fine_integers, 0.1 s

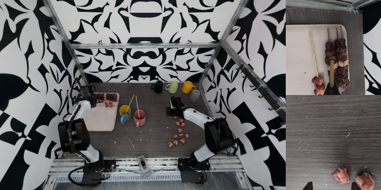R 362 -197 66, 49 11 -87, 4 -99 -10, 52. L 434 406 147, 62 22 -75, 79 -14 60, 3. Camera -128 41 909, 62 -2 -78, -2 -100 1
36163,-19726,6612,-29328,-151,-7680,5209,43414,40643,14691,19772,18517,9326,281

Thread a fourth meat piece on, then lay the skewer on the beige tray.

35595,-20368,4810,-30534,-883,-6639,5186,42912,44026,11705,20324,20236,9143,0
